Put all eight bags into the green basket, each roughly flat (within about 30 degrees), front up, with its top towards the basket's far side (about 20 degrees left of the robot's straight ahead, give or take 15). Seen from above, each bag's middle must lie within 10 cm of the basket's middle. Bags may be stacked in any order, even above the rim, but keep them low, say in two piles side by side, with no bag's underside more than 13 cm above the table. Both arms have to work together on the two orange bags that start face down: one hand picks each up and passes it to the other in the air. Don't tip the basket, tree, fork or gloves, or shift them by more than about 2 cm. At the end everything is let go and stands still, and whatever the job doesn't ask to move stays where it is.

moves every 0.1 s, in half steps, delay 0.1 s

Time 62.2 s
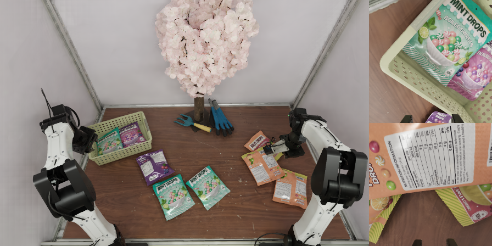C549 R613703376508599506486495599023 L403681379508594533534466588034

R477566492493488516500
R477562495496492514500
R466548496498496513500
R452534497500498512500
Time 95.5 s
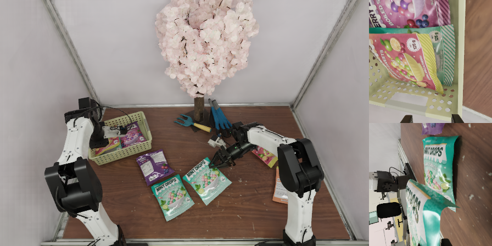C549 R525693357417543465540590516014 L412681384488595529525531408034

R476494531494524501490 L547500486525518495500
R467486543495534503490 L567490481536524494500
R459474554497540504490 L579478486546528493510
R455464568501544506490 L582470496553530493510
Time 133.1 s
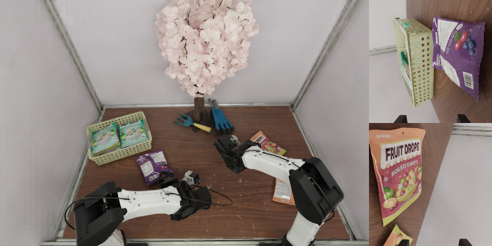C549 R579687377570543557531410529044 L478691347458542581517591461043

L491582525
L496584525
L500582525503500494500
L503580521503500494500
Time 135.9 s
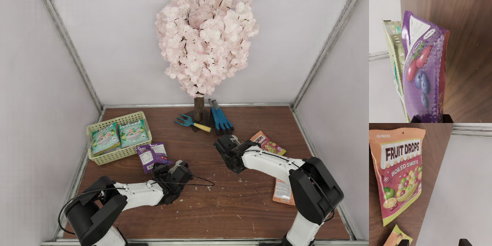C549 R579687377570543557531410529044 L469697365458542581516591462019

L495474503
L495492503
L498492505502498495490
L503490510504498491490
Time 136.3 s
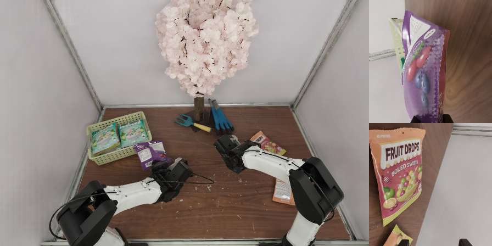C549 R579687377570543557531410529044 L468693364457543580514590459019

L504488511506498490490
L507488512508498489490
L508488510506500490490
L509488509507500492490
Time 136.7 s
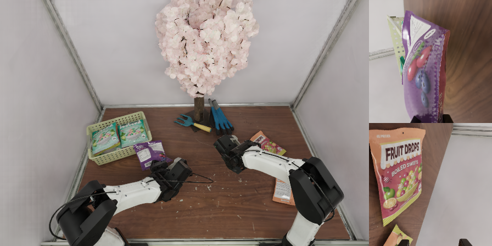C549 R579687377570543557531410529044 L467693364457543579514590459019

L506490506505500493490
L505494504
hold
hold
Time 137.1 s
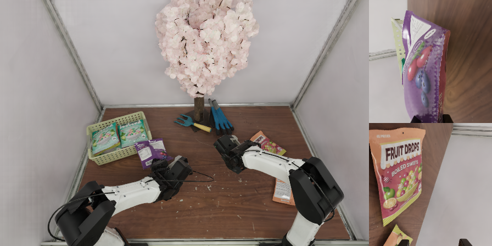C549 R579687377570543557531410529044 L468692365458543580518590461018

hold
hold
R498500501 L495490496503496494490
R499498503 L493480495507494487490
L485462490512488473490
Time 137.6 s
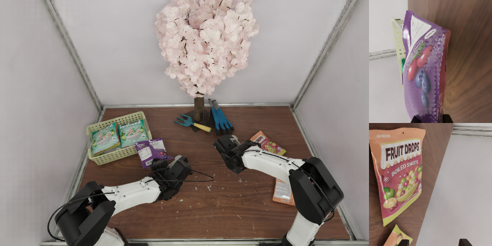C549 R579688377570543557531410529044 L468691365459542581521591463018

L479448487515482465490
R499496503 L477444483516478459490
R499496503 L476446481516478459490
R499496503 L474454478516478459490
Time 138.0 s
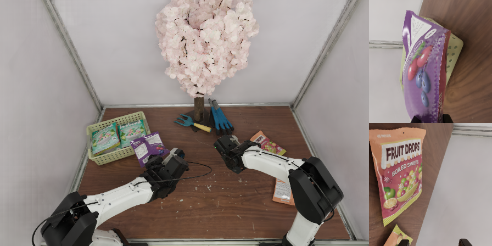C549 R579688377570543557531410529044 L466681365460542582540588475018

L471458477515478460490
L472456481515478457490
L472456483515478457490
L475456484515478457490
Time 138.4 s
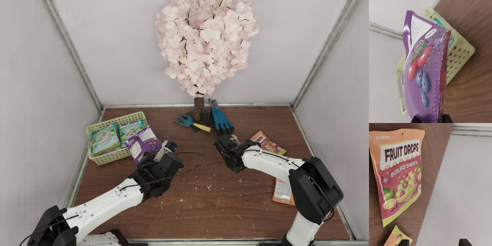C549 R579687377570543557532410529044 L463672362461542582562578490018

L476460486515478457490
L477462487515480457490
L478466489517480456490
L479466491517480456490
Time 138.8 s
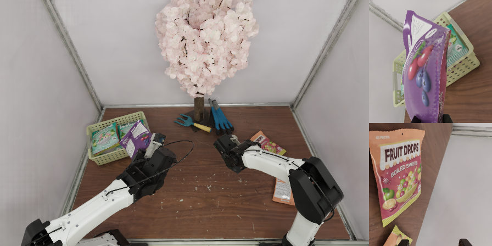C549 R579687377570543557531410529044 L458662361462541583581558508018

L481466494517480456490
L480470497519480455490
L481472499519480455490
L482476501519482455490
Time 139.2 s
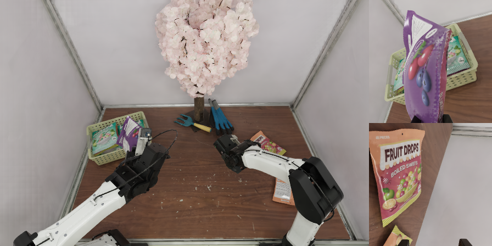C549 R579687377570543557531410529044 L455656360463540584590539521018

L487476505519482455490
L487478509521484454490
L489480513522484453490
L491482516524484453490
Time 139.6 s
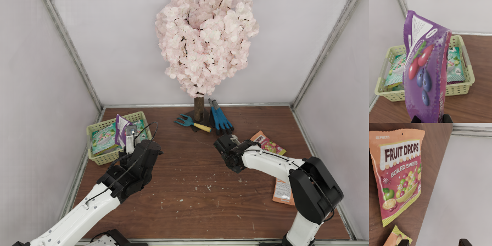C549 R579687377570543557531410529044 L452652361463540584593515534018

L493482520526484452490
L495486523526486452490
L494490526528486451490
L496494530528488451490
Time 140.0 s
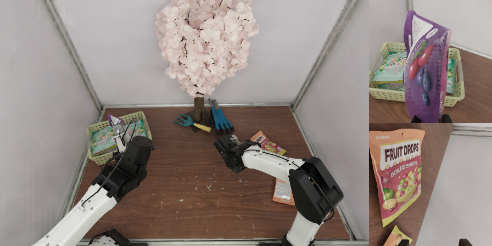C549 R579687377570543557531410529044 L448649363463537585589488544018

L495502532529488452490
L497514536527490453490
L498520538527490453490
L501520543529490452490
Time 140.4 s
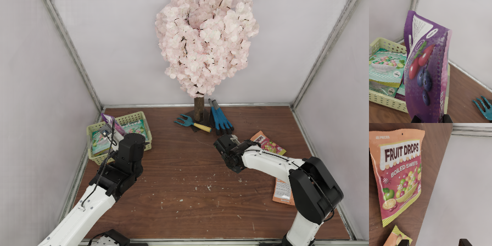C549 R579687377570543557531410529044 L445648367463533587578461548018

L501522547529492452490
L501528552529492452490
L502532554529494452490
L503534555530494451490
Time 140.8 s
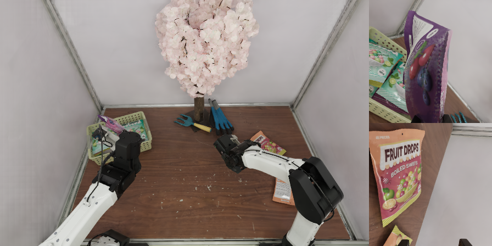C549 R579687377570543557531410529044 L443650372463529588562437547018

L504534557532496450490
L503536560534496449490
L502536563535496451490
L503536564537496450490
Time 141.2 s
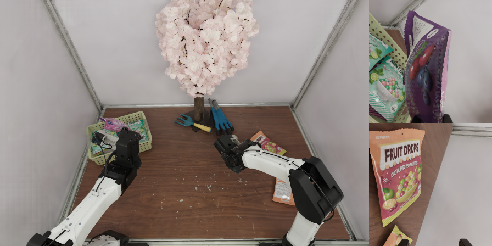C549 R579687377570543557531410529044 L440656381463525589539417539018

L503536564537498450490
L501536564539498451490
L501538564541498450490
L501536561540500453490
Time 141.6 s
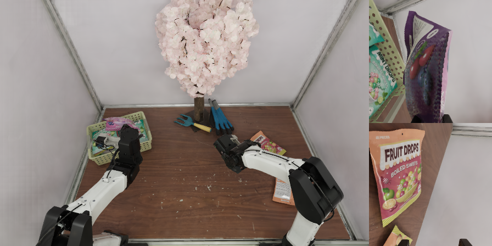C549 R579687377570543557531410529044 L439662389462520590519406529018

L503530555537502459490
L504520544534502466490
L506514536529504470490
L506512528524504478490
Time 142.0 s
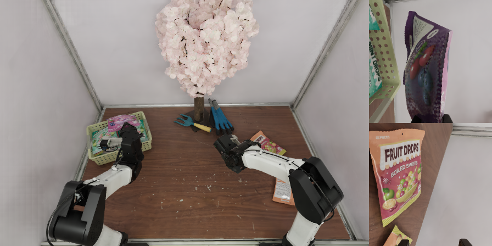C549 R579687377570543557531410529044 L437668397462514591499401515018

L506512524520506482490
L507514521516506487490
L506514519514506488490
L508514518512506489490
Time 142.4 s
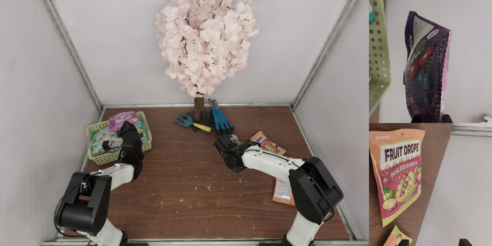C549 R579687377570543557531410529044 L436670401462510592489401506018

L508514518510506490490
L510512518510506492490
L510508515509506495490
L511502512506506499490
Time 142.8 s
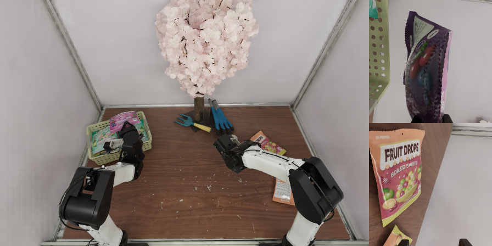C549 R579687377570543557531410529044 L436672402462509592484401503018

L510498510504506500490
L509498509504506500490
L509500509503506501490
L509500509503506501490
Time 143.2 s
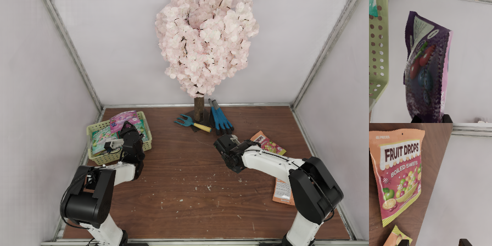C549 R579687377570543557531410529044 L436672402462508592483401501018

L509502509501506502490
L507502505
L505500504
hold
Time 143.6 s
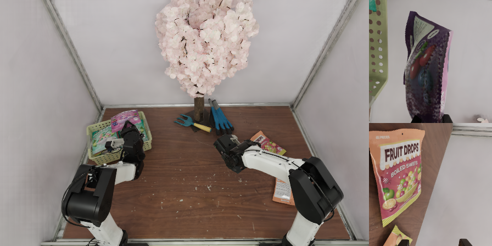C549 R579687377570543557531410529044 L437672403464507593483402501018

hold
hold
hold
hold
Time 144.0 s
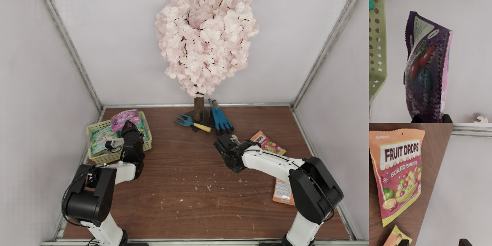C549 R579687377570543557531410529044 L438672404464507593483401501018

R504512503 L499514498501498497490
R506524503 L501528497499498494490
R512548509 L498548501500498491490
R516572509 L496564500499496489490
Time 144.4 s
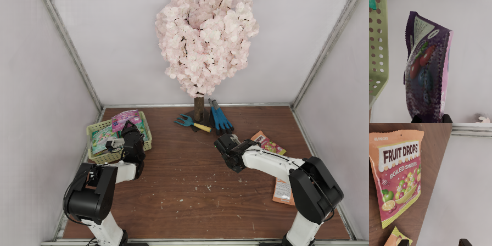C549 R579688378570543557532410528044 L438675404464507593483401501018

R520586512 L495566498499496489490
R516584516 L494560494500498491490
R512578518503498505500 L494538489501498493517
R509576520504498507500 L495522487503498494517
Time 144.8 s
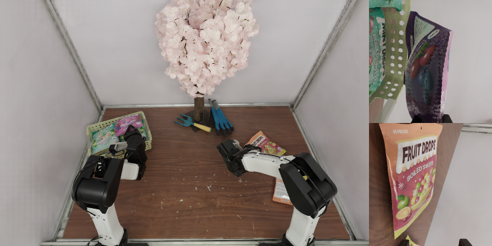C549 R584701379572543555530410530044 L437684406464510593480402503020

R507578517504498507500 L501516472504498495514
R503580514503496505500 L506528458
R501570511503496505500 L510538447494498497500
R501556511503496505500 L511538446494498497500
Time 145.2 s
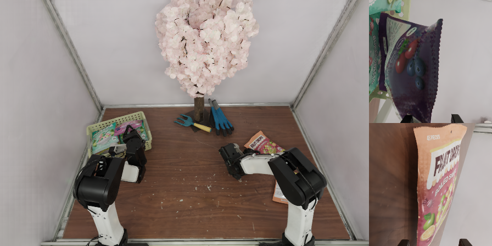C549 R585711381571543555531410531044 L437684403464507593480402499033

R510532518505498504500 L514510451
R520528519 L513480457
R528528517497496504500 L512446455
R529528516493496504500 L512432452
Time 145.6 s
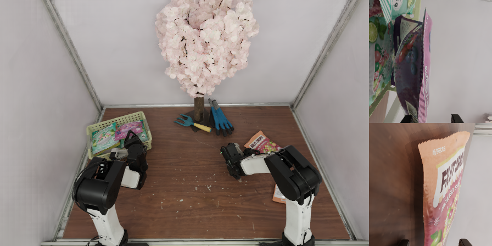C549 R587713385571541557532409526044 L439683398464507593479402499034

R525528512492494502500 L511454453490498499500
R524528514492494502500 L506496460482498501500
R525528516492494502500 L504532470476498502500
R523528513492494502500 L503550480474498503500
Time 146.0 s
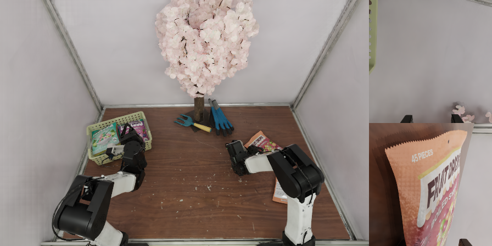C549 R592713389571541557532409525044 L441667393464500593478403492034

R516528507492494502500 L504548482478498501500
R507524501492494502500 L502540483482498501500
R502520495492494502500 L502534483484498500500
R501512493492494502460 L502532483487498501500
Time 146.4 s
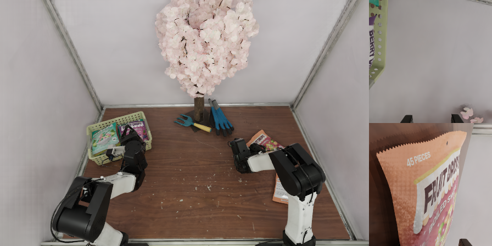C549 R594713391571541557532409526044 L441670393464504593479402496034

R501506493493496504460 L503530485488500500500
R501496493495498503477 L501528486488500500500
R501484493498498501491 L499526489491500500500
R501464493498498501491 L499516494494498501500
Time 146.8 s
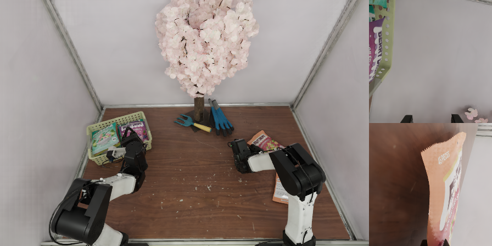C549 R594714390570543557532410529010 L441672392464507593478402499034

R500444496501498502491 L501508497
R499422498
R498410505508500502491
R499410510510500501491
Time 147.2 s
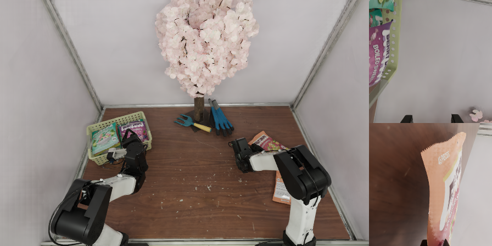C549 R595710389570545555531411533010 L441673391463509592479402501034

R499420510510500501491
R500434504507500501491
R499446503507500501491
R500448504510500501491
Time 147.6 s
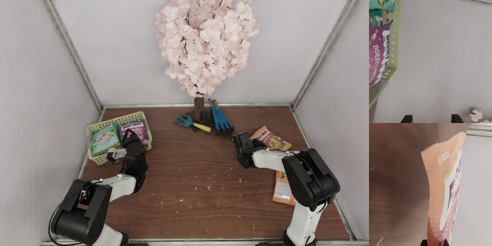C549 R595702389570545555531411533010 L441673391463509592479402501034

R499448507510500501491
R498444508513500502491
R499442510513500502491
R499442510515500503491
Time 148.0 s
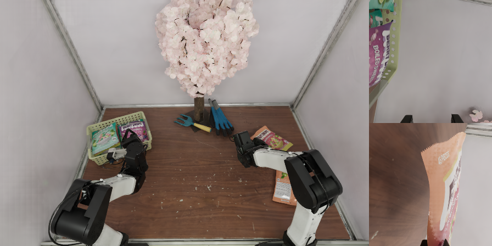C549 R595700389570546555531411535010 L441673391463509592479402501034

R499444510513502502491
R499450510513502502491
R499454510514502504491
R499460507515502503491
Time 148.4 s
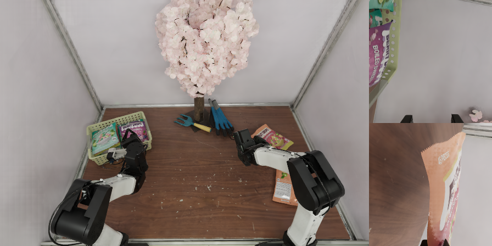C549 R595698389570546555530411535010 L441673391463509592479402501034

R499462507515502503491
R499462507515502503491
R499462507515502503491
R499464507515502503491
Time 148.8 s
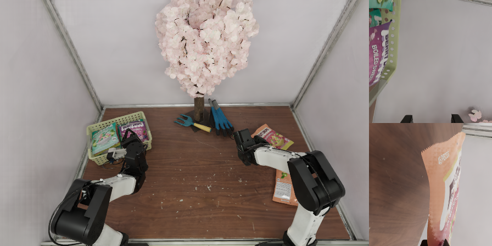C549 R595696389570545555531411534010 L441673391463509592478402501034

R499474507513502502491
R500486504507502501491
R501496502
hold
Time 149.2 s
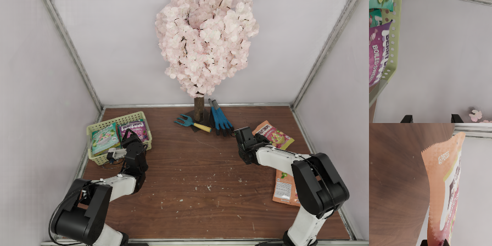C549 R594693390569544557532410530010 L441673391463509592479402501034

hold
hold
hold
hold
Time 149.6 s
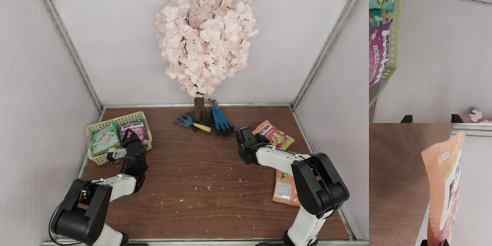C549 R595693390570543557532410529010 L441673391463509592479402501034

hold
R493500495498502505491 L506502490497504504500
R484498488499506510491 L511502478494506510500
R470496471494512519491 L522504456489512522500
R459498454489516529491 L531500440487516530500
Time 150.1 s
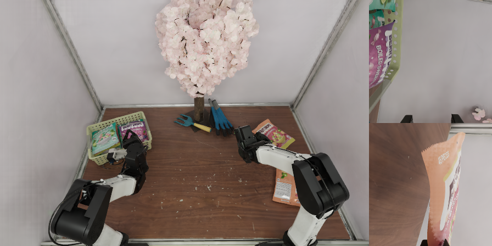C549 R594691390570544556536410526010 L442674389464510593482402503034

R447506438483520535491 L533500432485520535507
R445516425477522540491 L532504430483520539507
R447524415473526542491 L532512430480518543507
R445534409469528542491 L535516431479520546500
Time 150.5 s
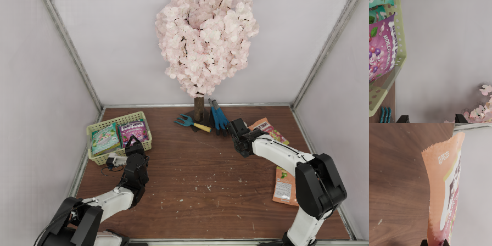C549 R586684387566554552553417519010 L448673379473509596497400509041

R444538407464528543491 L533518432480518547506
R443538408464528543491 L530520431481518549505
R441534409462528544491 L531522433481518552506
R439530410465528544491 L531524433482518554500
